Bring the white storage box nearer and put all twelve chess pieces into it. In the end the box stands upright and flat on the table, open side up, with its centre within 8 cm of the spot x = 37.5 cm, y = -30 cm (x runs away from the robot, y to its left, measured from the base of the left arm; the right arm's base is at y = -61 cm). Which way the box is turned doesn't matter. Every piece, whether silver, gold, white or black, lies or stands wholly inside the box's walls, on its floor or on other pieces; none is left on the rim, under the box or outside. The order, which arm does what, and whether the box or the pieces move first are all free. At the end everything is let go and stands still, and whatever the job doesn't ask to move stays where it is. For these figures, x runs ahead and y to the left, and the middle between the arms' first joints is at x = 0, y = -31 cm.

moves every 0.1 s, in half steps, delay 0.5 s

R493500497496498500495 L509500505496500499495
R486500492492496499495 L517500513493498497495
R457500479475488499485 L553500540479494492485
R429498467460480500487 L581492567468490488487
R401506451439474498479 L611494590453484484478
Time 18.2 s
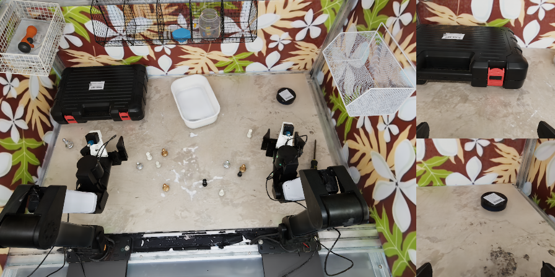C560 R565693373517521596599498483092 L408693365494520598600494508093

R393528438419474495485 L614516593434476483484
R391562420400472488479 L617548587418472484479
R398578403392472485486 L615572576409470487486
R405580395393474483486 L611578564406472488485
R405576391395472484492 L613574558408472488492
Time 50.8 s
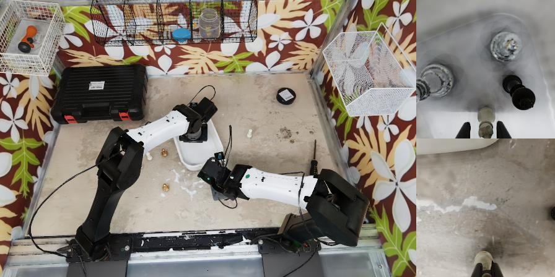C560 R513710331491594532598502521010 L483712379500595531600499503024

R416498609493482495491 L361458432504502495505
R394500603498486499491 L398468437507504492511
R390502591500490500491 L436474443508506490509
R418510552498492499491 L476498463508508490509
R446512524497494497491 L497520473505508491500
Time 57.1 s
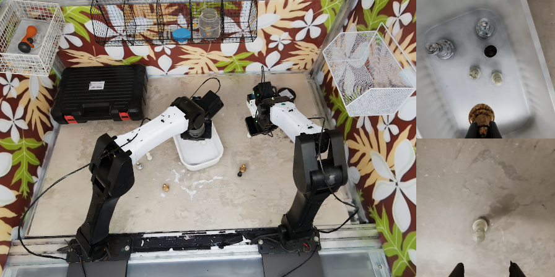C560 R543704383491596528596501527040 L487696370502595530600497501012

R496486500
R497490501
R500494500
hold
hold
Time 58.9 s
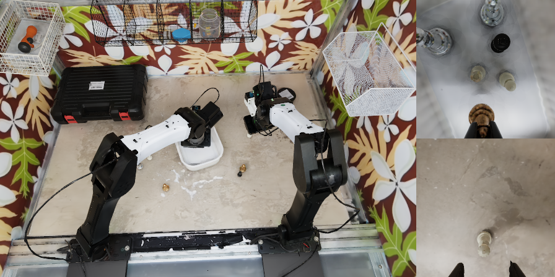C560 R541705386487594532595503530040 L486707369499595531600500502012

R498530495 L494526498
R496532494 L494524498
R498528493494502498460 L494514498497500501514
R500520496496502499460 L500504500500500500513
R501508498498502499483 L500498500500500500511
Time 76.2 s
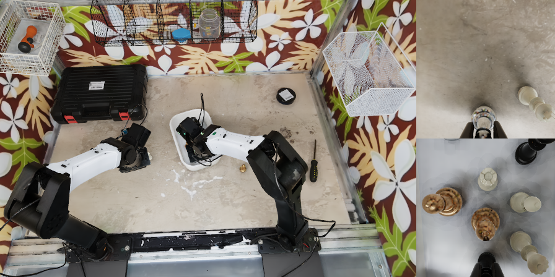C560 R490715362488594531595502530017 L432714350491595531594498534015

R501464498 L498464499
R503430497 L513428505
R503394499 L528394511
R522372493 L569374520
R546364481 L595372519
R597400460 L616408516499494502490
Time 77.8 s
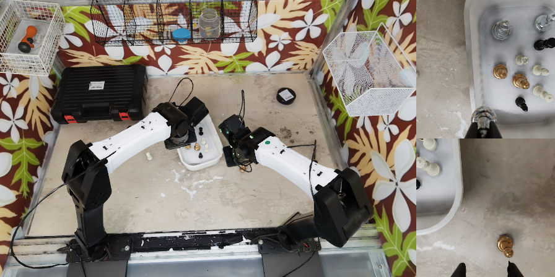C560 R525697349492595531597500524038 L475692362493595531595497530012

R489482506505494508500 L499490504504496501490
R492484503505494508500 L499490504
R492484503503494508500 L499490504
R493486502504496506500 L499490502
R496494500 L500494500
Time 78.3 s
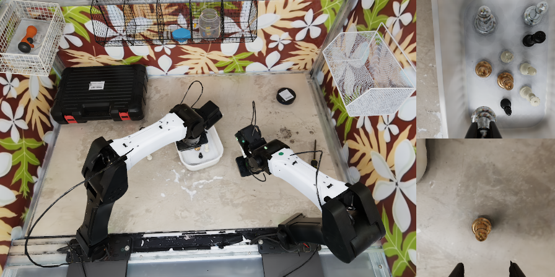C560 R533704345492595529596500528040 L481697362491595529594499533012

R497496501
hold
hold
hold
hold
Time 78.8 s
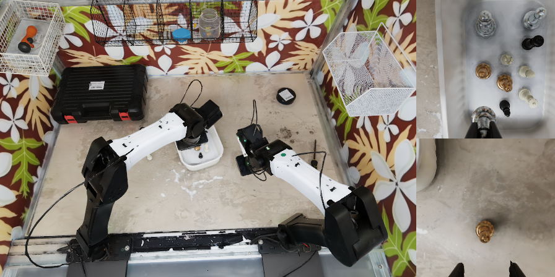C560 R532702345489594531595502530040 L480696363490595531594498534012

L500512500
R499498502 L500526500
R498514506 L500550500
R496528509 L498574499
R494552515 L500586500
R495572518 L505586504
R495570518 L506566507
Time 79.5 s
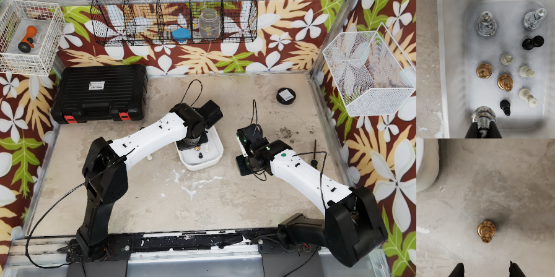C560 R532702345488594531595502530040 L481695363490595531594499535012

R495556519 L507550509504500495490
R494532515 L506528507504500495490
R496520509 L504516506
R499514502 L499512502
R501516496 L496510499
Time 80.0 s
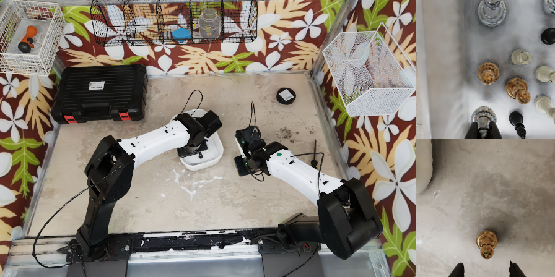C560 R531708347488594531595502530040 L479709361488595529594501534012

R503518493494500498500 L494512498
R504518491493500497500 L494512498
R505516491494500498460 L494508498500500500514
R503510493496500499460 L498504499500500500514
R501504496498500499484 L498502499500500500511
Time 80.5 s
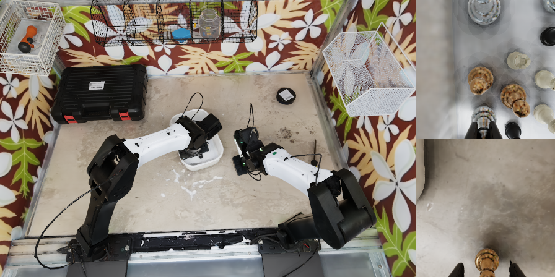C560 R530711350487593534595503530040 L481712363490595531594499534012

R501504496498500499489
R501504496498500499489
R501504496498500499489
R504486501498496499490 L500480500
R503468508498492499490 L500464500
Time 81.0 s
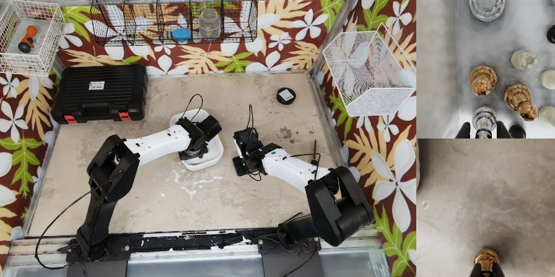C560 R530713350487594532595503530012 L480714362490595531594499534024

R500432534498476499490 L500430500
R494398562500462500490 L503398503
R468380590504444501490 L497384501
R448390591500430500490 L489386496
R413432582495422496490 L454414485
R388462575493418495490 L426438480
R351484570493418497490 L388458474501502498505
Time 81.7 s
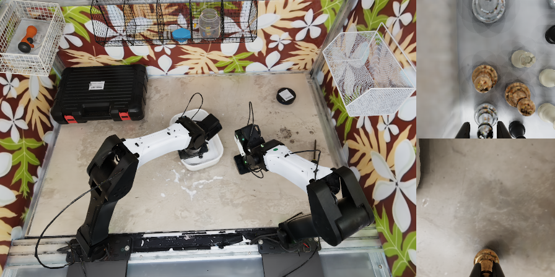C560 R531709352486594530594503534012 L480710362489595530594500535024

R322488567493418497490 L369468478501502498505
R312492561496426500490 L372474483504504495512
R316496550496436500490 L385476488505506491509
R377506519494456498490 L407498490506510489508
R428510498493470497490 L424516492506510489500
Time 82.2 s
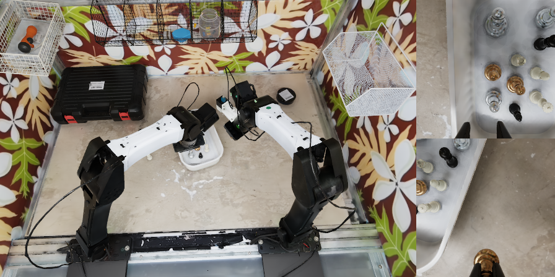C560 R517693376475594525574502567012 L475698361488595530594501535025

R481506478489484496490 L460526500506512489500
R496494481493492497490 L485524505506512489500
R500490489496496500490 L508506514508510490500
R499490491 L516490515509508488500
R498488495 L514482514508506490500
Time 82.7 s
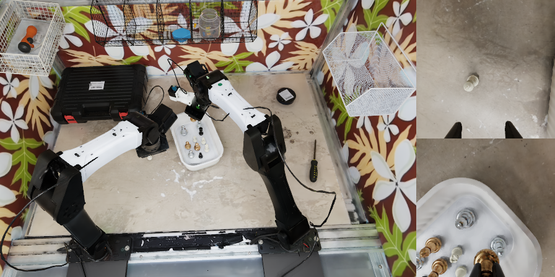C560 R481695392467593514541500591012 L446698356485595528592503539039

R496488494 L512482509505504491500
R497488497 L509484505505504491500
R496494499 L509484504505504493500
L507484503505502493500
L506490502
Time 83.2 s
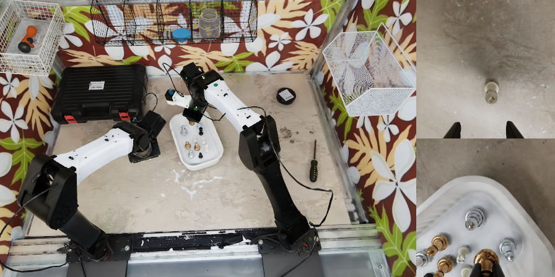C560 R480697390469595510537503593012 L440704355486595528593503536040

L504496501
hold
hold
hold
hold
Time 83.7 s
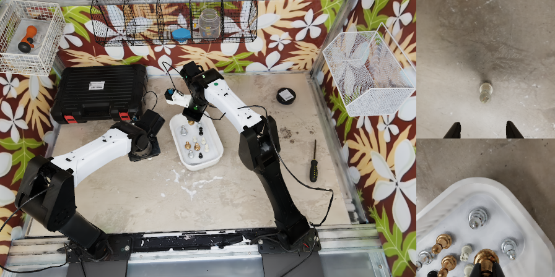C560 R479695390468594509536504593012 L441702356489595530594499535040

R500514500
R500526500
R500550500 L498516506
R500566500 L496530509
R498566506 L494554515
R494556511509500505490 L493574519
R489534517512500507490 L495578519
R489520517512500507490 L498568516
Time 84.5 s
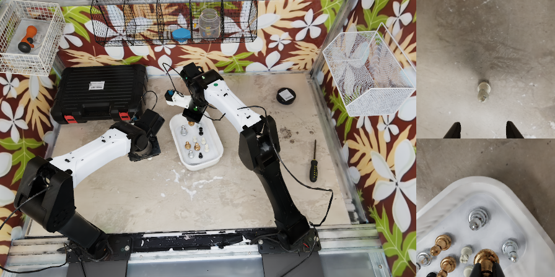C560 R480698389468595507536505593012 L442702356490595531594498534040

R490502515511500506490 L501542513
R496502509507500503490 L503526508
L503520503
L501520498
L500520494493502502500
